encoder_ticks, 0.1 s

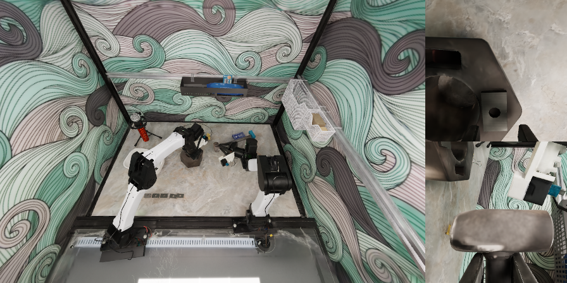R joints -6 98 37 43 -57 -104, 393 -197 159, 59 79 -17, 11 13 99, 20. L joints -42 137 128 -69 3 8, 382 -42 99, 13 -18 -98, -77 -64 2, 34. Camera -146 -61 882, 62 -10 -77, -12 -99 3
1983,3163,2465,2541,1396,860,20,1571,3611,3510,1263,2080,2141,34

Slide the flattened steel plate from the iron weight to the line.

1975,3154,2462,2488,1366,852,0,1571,3606,3513,1271,2073,2136,33
